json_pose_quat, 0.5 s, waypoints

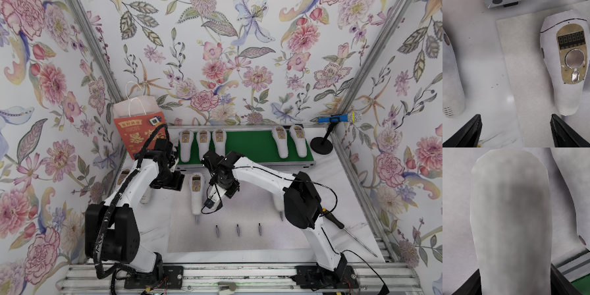R 311 59 71, 18 7 -98, 56 81 16, 62. L 302 269 120, 19 -3 -98, -16 -99 0, 74. Camera -136 62 875, 64 1 -76, 0 -100 -1
{"right": {"position": [0.311, 0.059, 0.071], "rotation": [0.074, 0.301, 0.949, 0.060], "gripper": 0.062}, "left": {"position": [0.302, 0.269, 0.120], "rotation": [0.010, 0.992, -0.082, 0.097], "gripper": 0.074}}

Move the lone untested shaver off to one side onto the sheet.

{"right": {"position": [0.310, 0.086, 0.043], "rotation": [0.056, 0.158, 0.983, 0.081], "gripper": 0.034}, "left": {"gripper": 0.075}}
